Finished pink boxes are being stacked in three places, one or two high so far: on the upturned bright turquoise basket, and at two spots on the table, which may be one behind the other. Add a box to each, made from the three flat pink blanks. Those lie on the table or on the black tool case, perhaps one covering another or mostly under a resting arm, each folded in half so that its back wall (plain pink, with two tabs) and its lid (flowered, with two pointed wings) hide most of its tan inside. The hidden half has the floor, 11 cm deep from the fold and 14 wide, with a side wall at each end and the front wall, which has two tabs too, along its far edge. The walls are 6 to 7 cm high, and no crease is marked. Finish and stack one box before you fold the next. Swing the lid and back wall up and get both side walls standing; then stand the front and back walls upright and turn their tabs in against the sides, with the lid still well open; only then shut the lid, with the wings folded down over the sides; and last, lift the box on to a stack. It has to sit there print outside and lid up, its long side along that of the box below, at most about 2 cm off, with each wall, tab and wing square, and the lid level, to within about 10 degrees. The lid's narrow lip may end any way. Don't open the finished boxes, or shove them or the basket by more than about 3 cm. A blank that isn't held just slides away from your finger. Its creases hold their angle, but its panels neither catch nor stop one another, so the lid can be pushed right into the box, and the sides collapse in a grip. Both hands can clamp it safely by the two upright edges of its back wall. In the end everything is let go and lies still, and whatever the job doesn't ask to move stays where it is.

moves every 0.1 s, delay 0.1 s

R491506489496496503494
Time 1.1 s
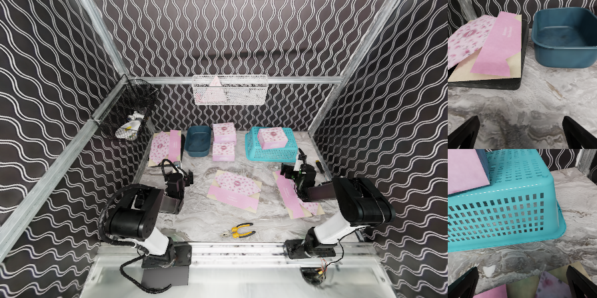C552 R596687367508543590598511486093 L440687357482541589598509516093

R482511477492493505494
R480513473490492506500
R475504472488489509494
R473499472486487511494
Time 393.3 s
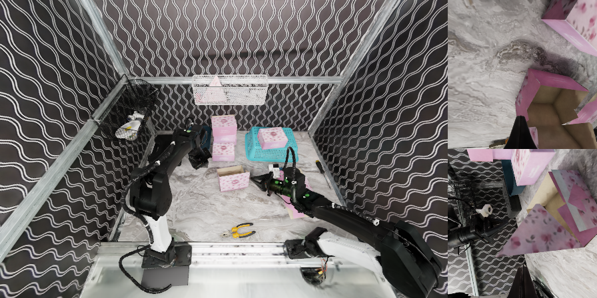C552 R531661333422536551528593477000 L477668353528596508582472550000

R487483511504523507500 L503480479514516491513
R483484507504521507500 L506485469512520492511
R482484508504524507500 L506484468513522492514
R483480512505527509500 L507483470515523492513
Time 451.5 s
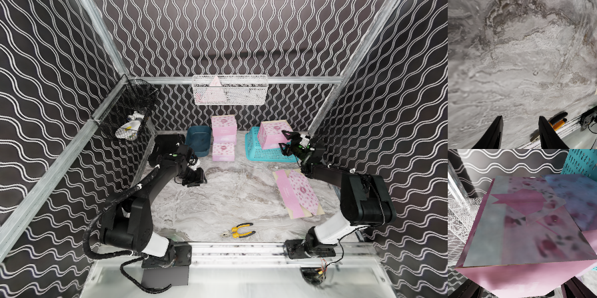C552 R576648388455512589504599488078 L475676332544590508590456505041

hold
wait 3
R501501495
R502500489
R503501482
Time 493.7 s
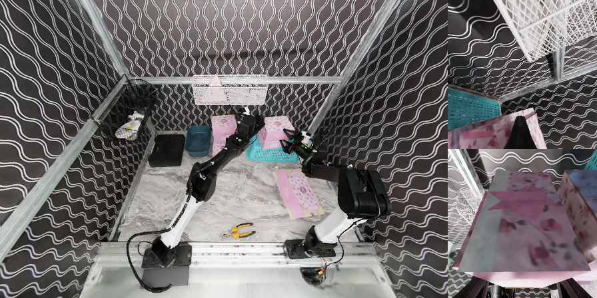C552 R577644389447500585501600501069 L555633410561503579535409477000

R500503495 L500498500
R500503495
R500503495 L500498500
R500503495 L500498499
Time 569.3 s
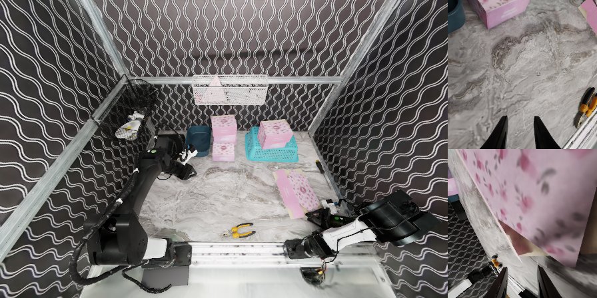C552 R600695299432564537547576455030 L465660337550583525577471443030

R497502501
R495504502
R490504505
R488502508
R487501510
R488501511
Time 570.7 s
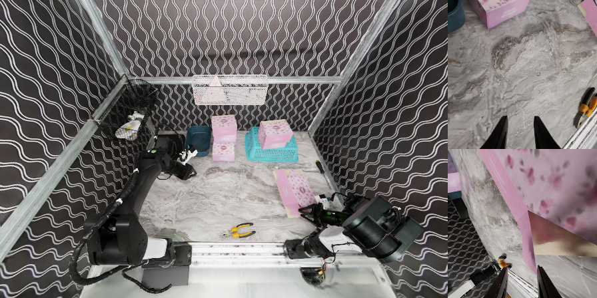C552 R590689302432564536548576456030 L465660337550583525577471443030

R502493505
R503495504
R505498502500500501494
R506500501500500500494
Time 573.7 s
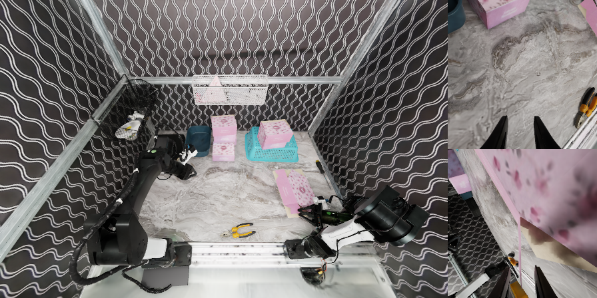C552 R590691303424554536534581452025 L465660337550583525577471443030

R492496503502504494483
R492495500502503492492
R492496499501503496500
R493498499498503501500
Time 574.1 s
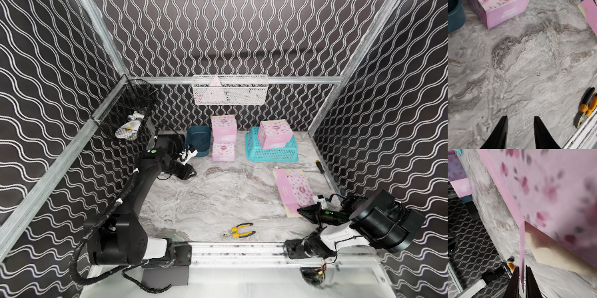C552 R589690305429558540539580454006 L465660337550583525577471443030

R492499498498502504494
R493499498498502503494
R494500498
R495502497
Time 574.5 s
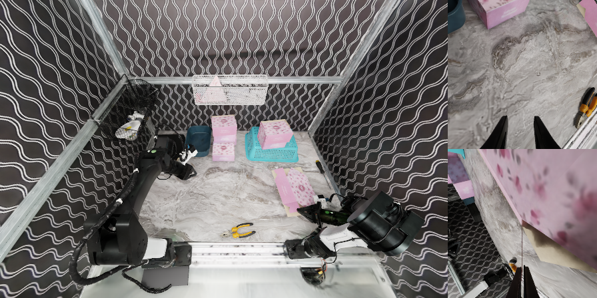C552 R589690305429557541537580453002 L465660337550583525577471443030

R495502497
R494500496499500495499
R493499496500500489499
R495499496499499490499
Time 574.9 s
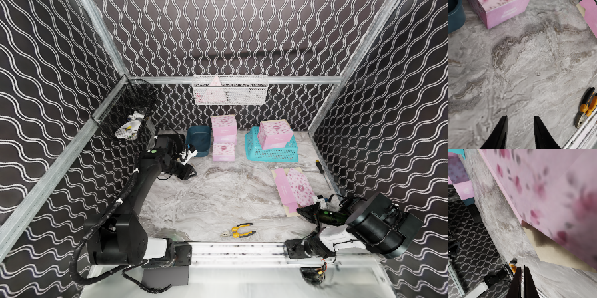C552 R587689305430558542538580453002 L465660337550583525577471443030

R498500498498500494499
R500502499496501500499
R500502499
R501502498
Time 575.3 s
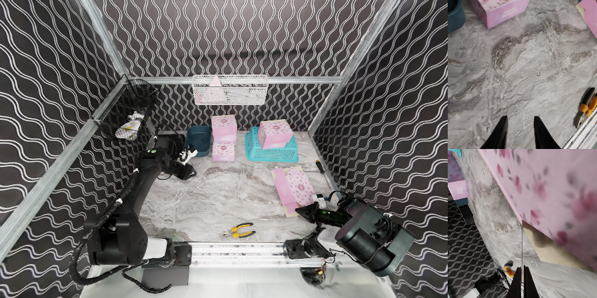C552 R586689305434563542544577454002 L465660337550583525577471443030

R501502498
R501502498
R501502498
R501502498
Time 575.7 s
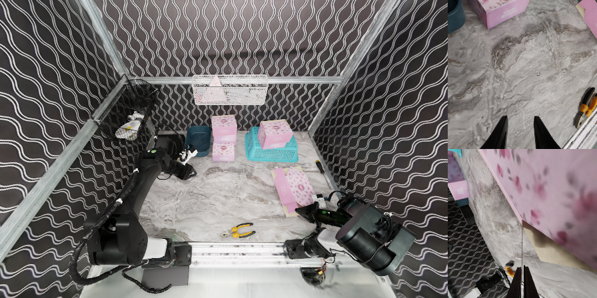C552 R586689305434562542543577453002 L465660337550583525577471443030

R501502498
R501502499
R501502499
R501502499
R501502499
R501501499
R501501499
R501501499
R501502499
R501502498
R501502498
R501502498
R501502498
R501501499
R501501499
R501501499
R502499499500492499499 L503503501497498497500
R503497499500485499499 L507506502494495495500
R503495499501478499499 L510510502491493493495
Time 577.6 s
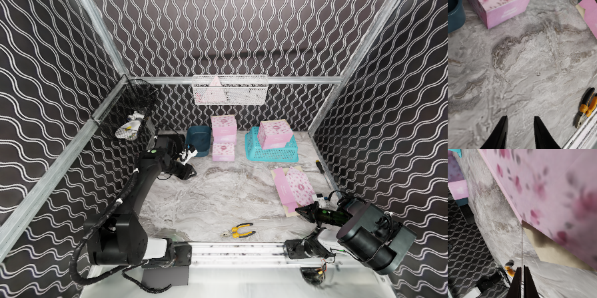C552 R587688305433563540545577454002 L465660337550583525577470444030

R500494498501475499499 L512512503490492491495
R495493495501473500499 L514513502490492491494
R492492494500472502499 L514514501489492490500
R487493497500472503499 L514515500489492490495
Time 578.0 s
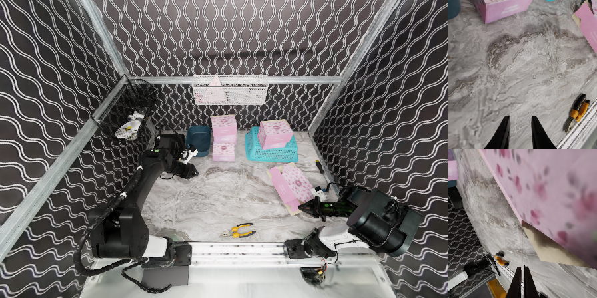C552 R590688308429566525557575465002 L467663338553582522579461453024

R482495500499472504499 L514515500488492490500
R476495503500472504499 L514515500489492490495
R474495506499473505499 L514515500489492490500
R470495508500474504499 L514515500489492490495
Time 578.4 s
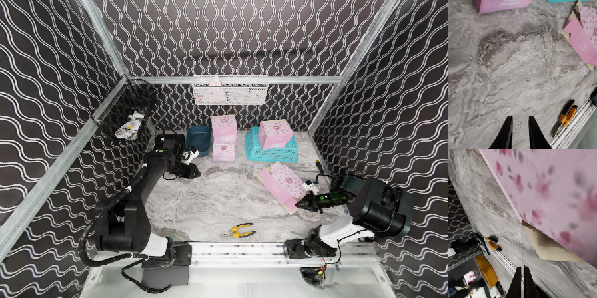C552 R587688310425566503565574482002 L471666338558580517579450464018

R468495509499476505499 L514514500488492490500
R463495510499477505499 L514514500488492490500
R460495512498478505499 L514514500488491490500
R456495513498479505499 L514514499489492490495
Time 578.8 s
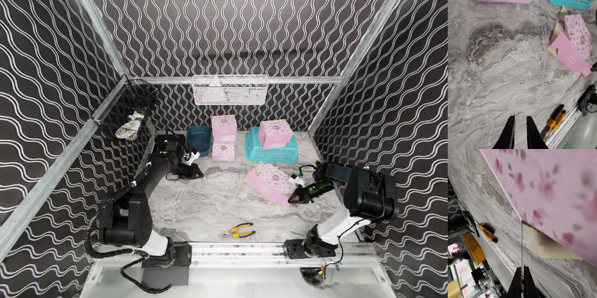C552 R578688315428567481568573502002 L474670339563577514577441477015

R453494514498480506499 L514514500489492490495
R464494510498487506499 L511511500492494492500
R463495510497488506499 L511511500492494493500
R461494510497489506499 L511510499492494493500
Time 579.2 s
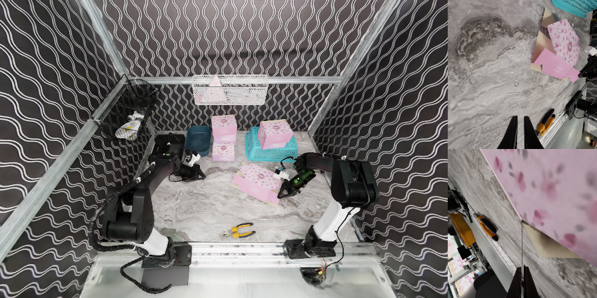C552 R567688320435568465566573518002 L477673339567573512574434488009

R461495509497489506499 L510510499492495493500
R462495507494491507499 L509511499492496493500
R468496505491493507499 L508510499493496494500
R470496505490495507499 L508509498493496495500
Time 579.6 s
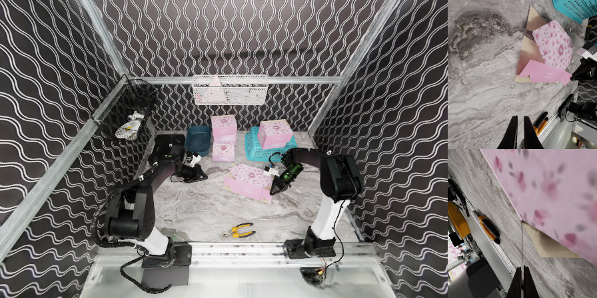C552 R558688324441568455563573527002 L479675339570570512571430496009

R473496502491495507499 L507508497494497495500
R476496499492496507499 L507507497495498496500
R481496497493498506499 L505507497495498496500
R485498498492499507499 L506509496495498496492
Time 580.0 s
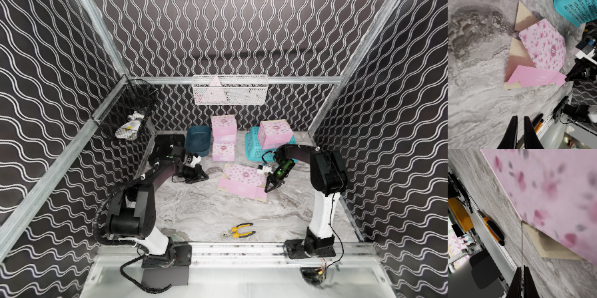C552 R553688327444565448561575528002 L480676340572569511569428501009

R488500499490501507499 L506510495494498496492
R489502500489501507499 L506511495494498496500
R490503501489502507499 L506511495494498495500
R491503501490502507499 L506511495494497495500
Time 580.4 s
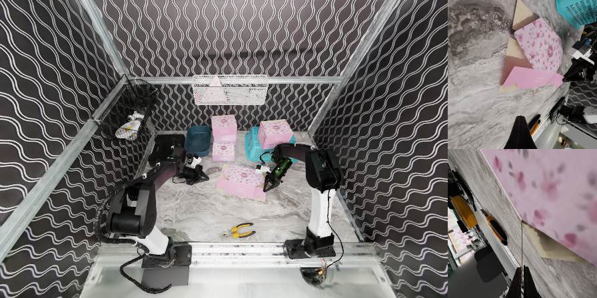C552 R552689328444561444559577524002 L481678339573567511567426506000

R492502500492502506499 L505509495495498496500
R492502500494502505499 L505506496496499497500
R492501499496502505499 L504504497
R492501499497503505499 L504504497
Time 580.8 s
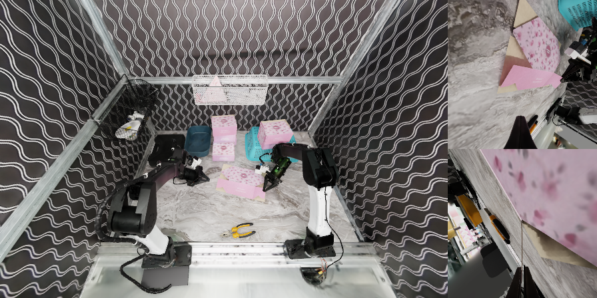C552 R551689329443557440558579520002 L482679339575566511565425510000

R492501499497503505499 L503505497
R492501499497503505499 L503505497
R492501499497502505499 L502504497
R493500499498502504499 L501502497
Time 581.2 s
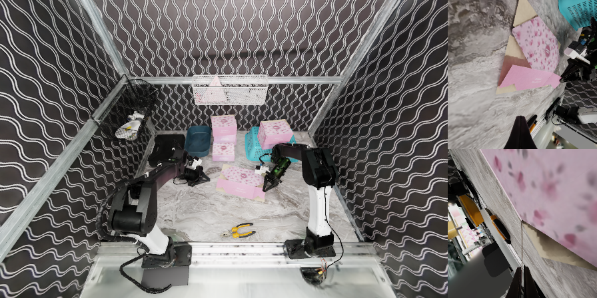C552 R551689329443556440558580519002 L482680339575565510564424510000

R493500500499502504499 L501501498
R494500501500501504499
R495500501501501503499
R496500501501501503499
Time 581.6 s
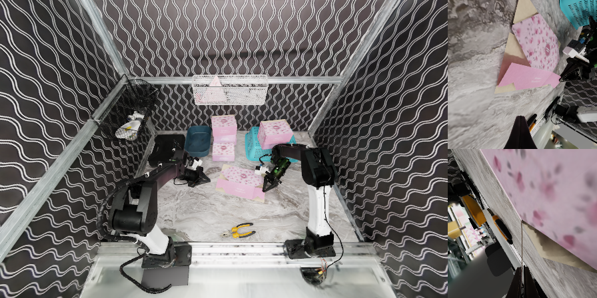C552 R551690328442554439557580516002 L483680338576565509564424511000

R496499501
R497499501
R497499502
R498499502
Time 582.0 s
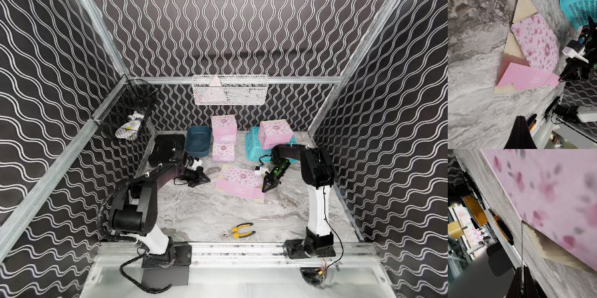C552 R550690328441553439556581515002 L483680338576565509564424511000

R499499502
R499499502
R499499502
R499499502
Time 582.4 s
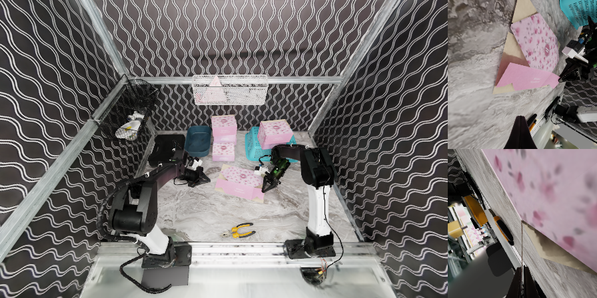C552 R550690328440553439556581516002 L483680338576565509564424511000

R500499502501500500521
R500499502501500500521
R500498501500500500515
R501494497
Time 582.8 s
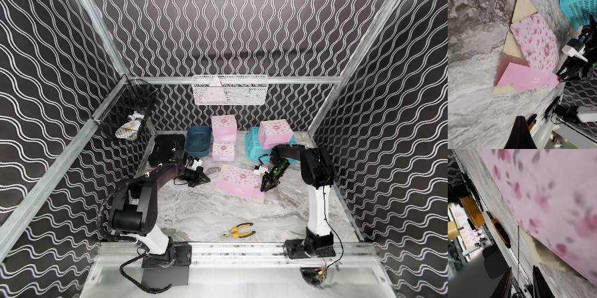C552 R550691329440555441555581519022 L483680338576565509564424511000

R501493496496500499500
R501493496496500499500
R499496501500506500500
R497499506504511501500
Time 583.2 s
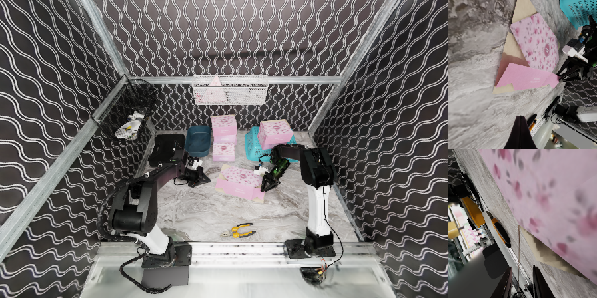C552 R550691329440554441555581518022 L483680338576565509564424511000

R495501509507513502500
R494498512512518503500
R494496516515522505500
R496495513515522505500
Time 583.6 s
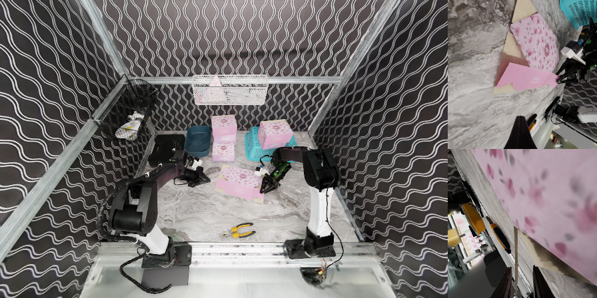C552 R549692327435557450558580516022 L483680338576565509564424511000

R496495513514520505500
R496496511513517505500
R497496509512516505500
R497495511510513505500
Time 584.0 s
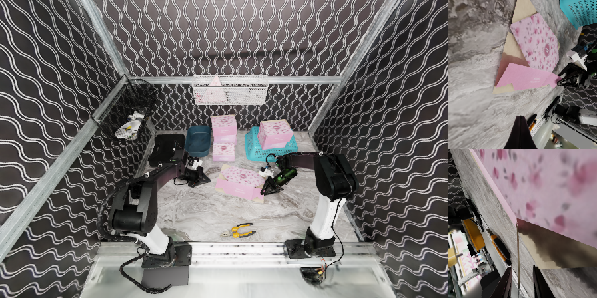C552 R549692326428560465559579515022 L483680338576565509564424511000

R497494514508509504500
R496494515506506504500
R497495512504505504500
R498494510504504504500
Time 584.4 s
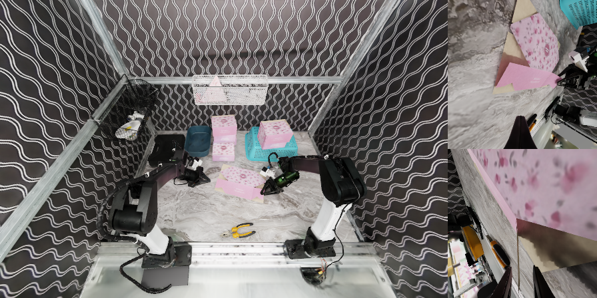C552 R549692326426561472560579515022 L483680338576565509564424511000

R498494509503504504500
R498495507503503503500
R499496504502502502500
R499498501
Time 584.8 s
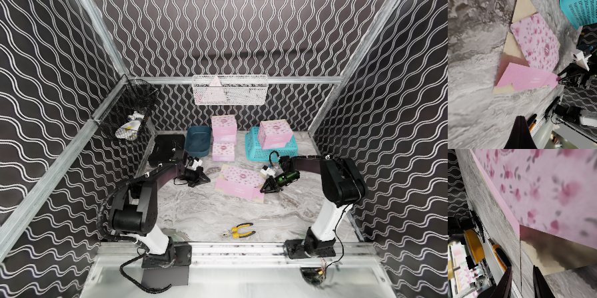C552 R549691328424560476558580515022 L483680338576565509564424511000

hold
hold
hold
hold
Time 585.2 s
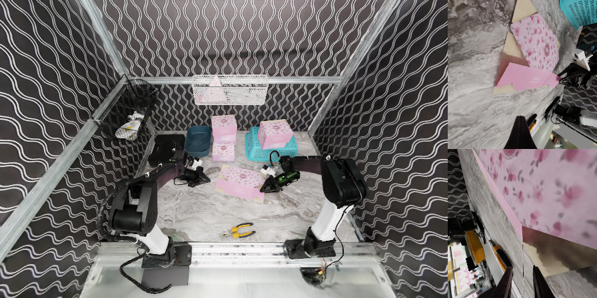C552 R548691329423560477558580515022 L483680338576565509564424511000

R501500500500500499478
R501500500500500500478
R501500500500500500493
hold
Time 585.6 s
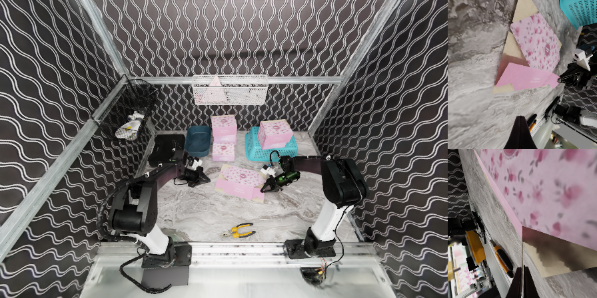C552 R548690329423559477557581515002 L483680338576565509564424511000

hold
hold
R503499499502491498499
R506497498505484498499
R506496504506477498499
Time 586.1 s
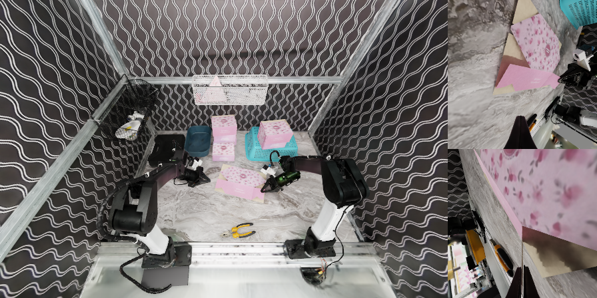C552 R549690329423560476557580517002 L483680338576565509564424511000

R505499508505473499499
R503503506501476498499
R502505502499480499499
R501505497497484498499
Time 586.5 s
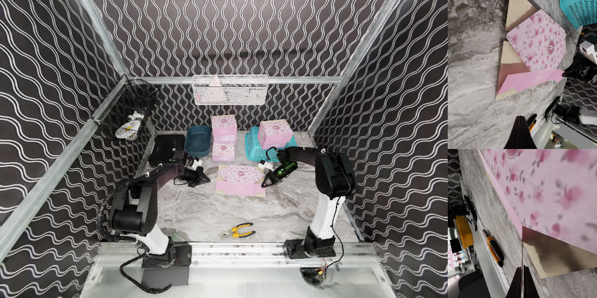C552 R550688335430563465552578535002 L483680338576565509564424511000

R499505497497486499499
R499505499497487499499
R498505500497488499499
R498505500497489498499
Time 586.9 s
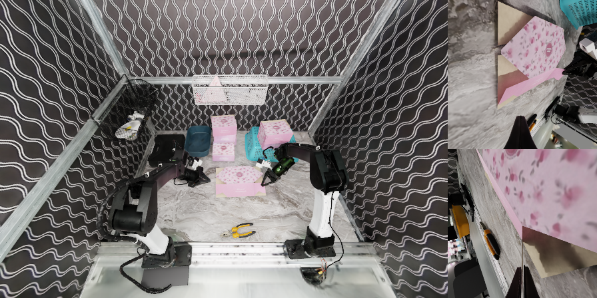C552 R550689337433563459549578540002 L483680338576565509564424511000

R499505497496492498499
R499504494496494498499
R500504493496495499499
R499505494496496499499
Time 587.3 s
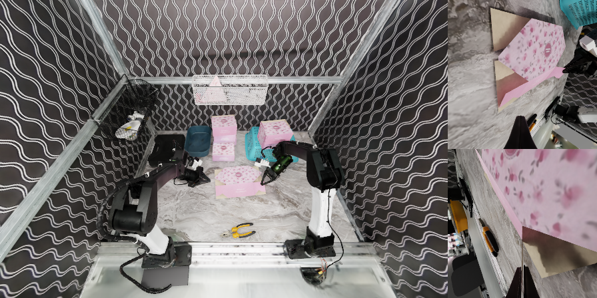C552 R550689338436563456547577542002 L483680338576565509564424511000

R499505495497496499499
R499505496497496499499
R499505496497497499499
R499502497
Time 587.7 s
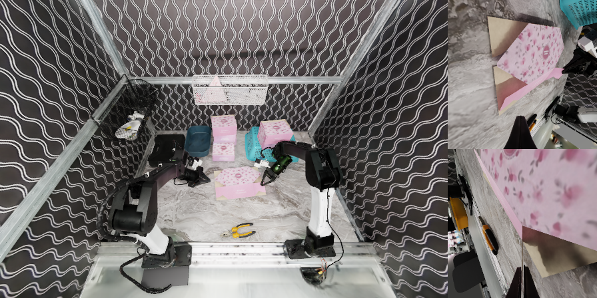C552 R550689337437562454546578542002 L483680338576565509564424511000

R500502498
hold
hold
hold
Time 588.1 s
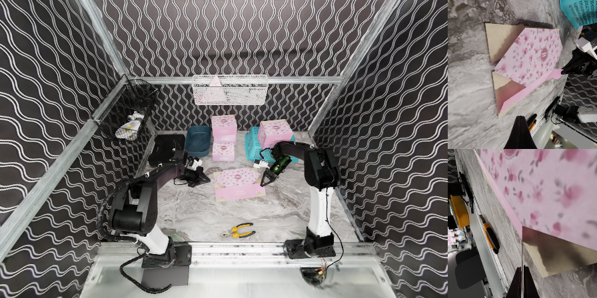C552 R549690336438561452546579541002 L483680338576565509564424511000

hold
R500501500 L509510506501500498500
R499502500 L518520512501500495500
R498502500 L526529518501500493500
R498502500 L520522515501500493500
R499502501 L514522509503500493500
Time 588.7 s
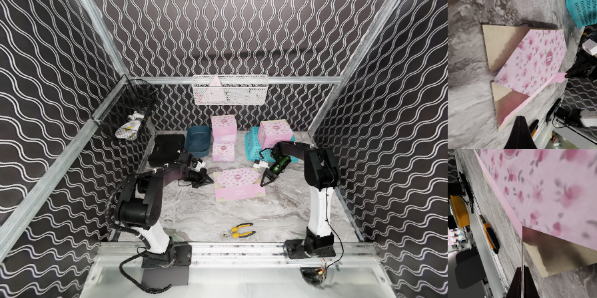C552 R549690336438561452546579541002 L487687340577563507562423512000

R499502501 L508524502505499494500
R500502501 L506521500504500495500
R499501502509500501499 L506519499502500496500
R499501503517500502499 L507511503504501496500
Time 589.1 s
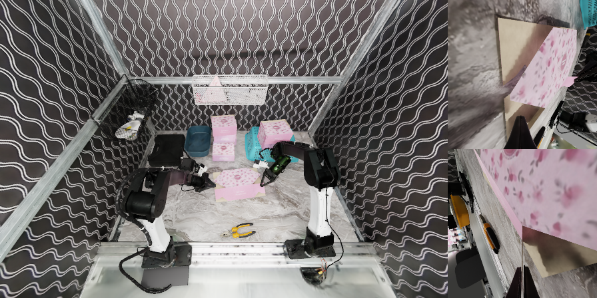C552 R549690336438561451545579541002 L489696338579561509560421513000

R500498501525500503499 L507507503504501496500
R501494501531500504499 L506507500502501497500
R501494501533500504499 L505503500
R501494501534500504499 L504501500
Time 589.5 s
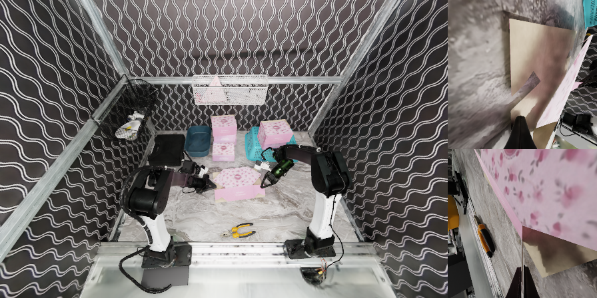C552 R549688332435568465543570557002 L490699338579560510559420510000

R501495501534500504499 L503500500
R501495501534500504499 L502500500
R502495501533500504499 L502500499
R502495501533501504499 L502500499
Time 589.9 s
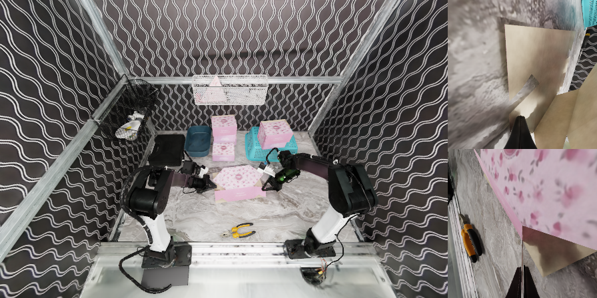C552 R549687329433572483541555573002 L490699339580559511559420510000

R502496500533501504499 L502500499
R502496500533501504499
R502496500533501504499
R502496500533501504499
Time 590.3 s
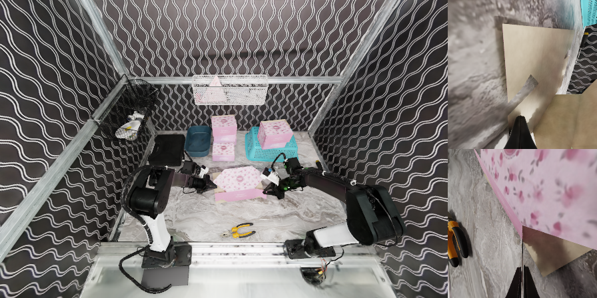C552 R550686325430571503539534586002 L491699338581558510558419510000

R502497499533502504499
R502497500533502504499
R502499500524502503499 L497486504
R502501501516501502499 L494472508
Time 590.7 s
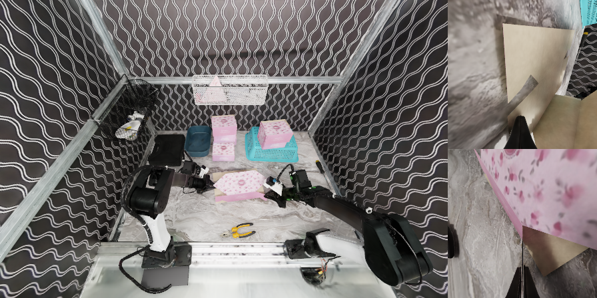C552 R551687320428565523538510592002 L491699338581558510557419510000

R501501502510501501499 L493468510
R501500503507501501499 L501456514503501498500
R502499503506502500499 L508451514504501496500
R502499503504502500499 L514449513503502495500
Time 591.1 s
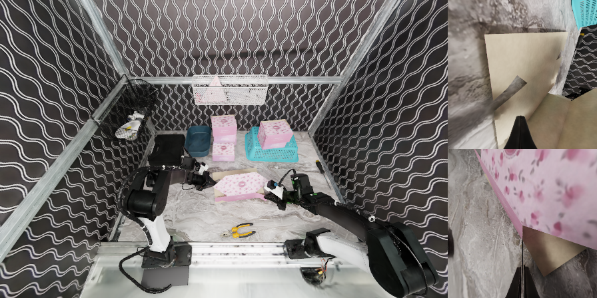C552 R550687320427562527538504593002 L491693341581558508557419511000

R502499503504502500499 L513456510502501496500
R502499502504501500499 L516454508502502495500
R502499502504501500499 L517452508501502495500
R501499503503501500499 L519447511502501494500
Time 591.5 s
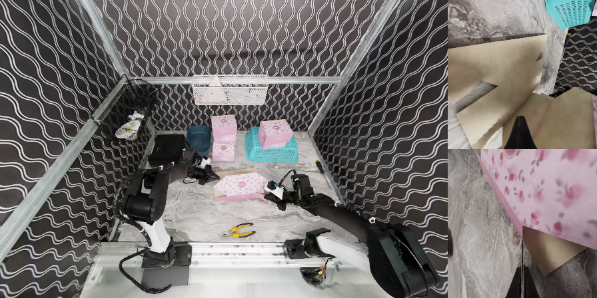C552 R551687320427562528538502593002 L495682344584554507554416509000

R501499503 L515452510503501495500
R501499503 L521456502503503494500
R501499502 L527460496502506493500
L535459492502508491500
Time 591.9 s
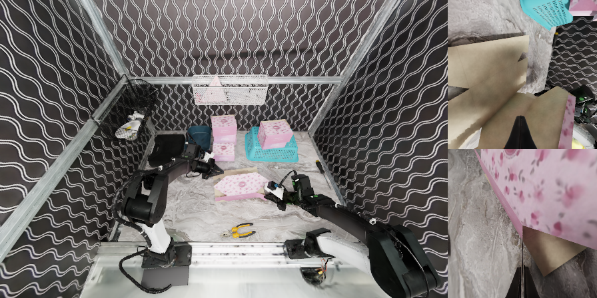C552 R551687320427561530538501592002 L501673346586550505549413508000

L529462495503507492500
L522469485503506494500
L517474476504506496500
L513478474504505498500
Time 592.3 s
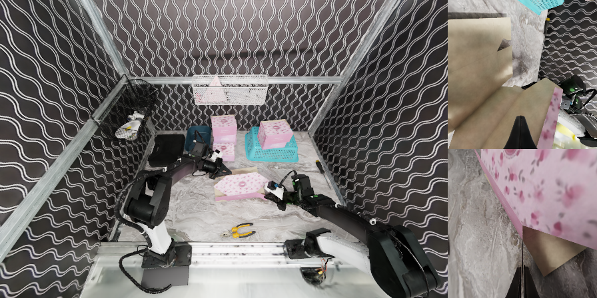C552 R551687320427561530538500592002 L510667342589545497545411506000

L511476467505504498500
L509475466504501498500
L506478466504500499500
L505479472504499499500
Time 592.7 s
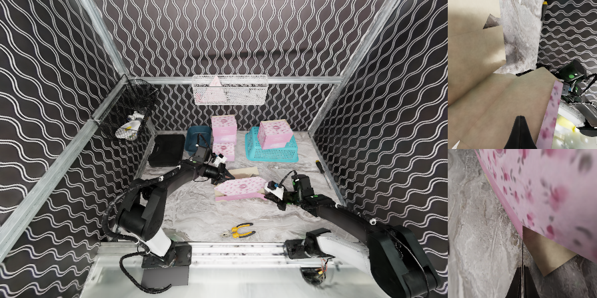C552 R551687320427561530538500592002 L514664330590543492544410503000

L502485486505497500500
L499491496504496501500
L495497513504495503500
L491500526505493506500
